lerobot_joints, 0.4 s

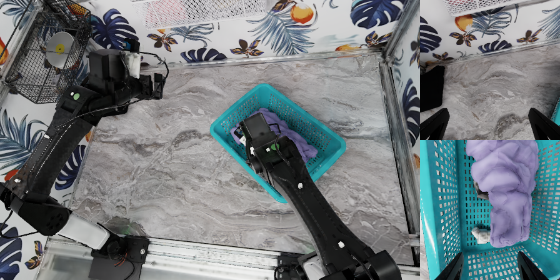R joints 29 79 65 -56 10 -23, 281 -187 146, 37 1 -93, 70 -65 28, 62. L joints -23 99 104 -46 -16 -4, 459 162 304, 77 -3 -63, -14 -98 -12, 92. Camera 12 -210 843, 41 26 -88, 11 -97 -24
{"right_j1.pos": 28.7, "right_j2.pos": 78.8, "right_j3.pos": 64.7, "right_j4.pos": -55.9, "right_j5.pos": 10.5, "right_j6.pos": -22.9, "right_grip.pos": 67, "left_j1.pos": -23.2, "left_j2.pos": 98.6, "left_j3.pos": 104.0, "left_j4.pos": -46.1, "left_j5.pos": -15.7, "left_j6.pos": -4.1, "left_grip.pos": 99}

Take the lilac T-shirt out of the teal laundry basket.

{"right_j1.pos": 22.0, "right_j2.pos": 82.1, "right_j3.pos": 69.3, "right_j4.pos": -56.3, "right_j5.pos": 3.4, "right_j6.pos": -31.7, "right_grip.pos": 66, "left_j1.pos": -23.2, "left_j2.pos": 98.6, "left_j3.pos": 104.0, "left_j4.pos": -46.1, "left_j5.pos": -15.7, "left_j6.pos": -4.1, "left_grip.pos": 99}
